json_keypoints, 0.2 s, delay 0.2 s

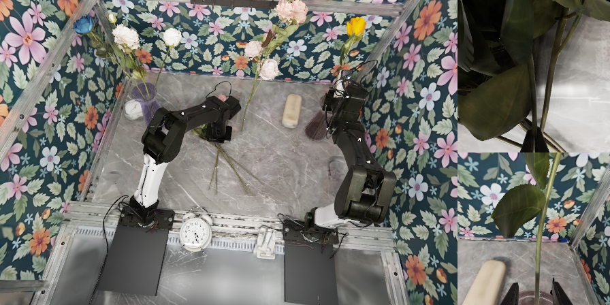R 468 -357 261, 95 -9 -30, -6 -99 11, 29. L 342 68 31, 1 2 -100, -4 -100 -2, 3. Camera -183 -6 946, 46 3 -89, 8 -100 1
{"right": {"points": [353.7, -346.4, 297.6, 468.9, -332.6, 258.4, 466.1, -381.5, 264.0]}, "left": {"points": [340.2, 66.2, 150.5, 341.3, 56.6, 30.3, 342.2, 79.9, 30.7]}}

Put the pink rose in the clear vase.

{"right": {"points": [300.1, -338.9, 302.1, 414.6, -312.9, 265.4, 415.9, -366.4, 270.9]}, "left": {"points": [333.4, 65.9, 211.4, 342.3, 56.8, 91.7, 343.0, 76.8, 91.9]}}
